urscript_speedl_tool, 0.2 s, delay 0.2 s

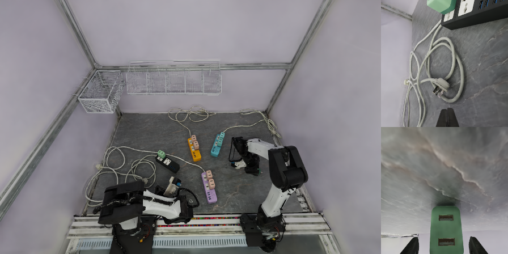R 373 843 371, 53 83 -14, 29 -2 96, 51. L -167 799 257, -46 45 77, 57 81 -13, 0. Camera 884, 0 77 63, 100 0 0

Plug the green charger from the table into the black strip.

speedl(in_tool([0.002, 0.001, 0.003, 0.00, 0.00, 0.00]), a=5) # right
rq_move(112) # right
speedl(in_tool([0.000, 0.000, 0.000, 0.00, 0.00, 0.00]), a=5) # left
rq_move(255) # left
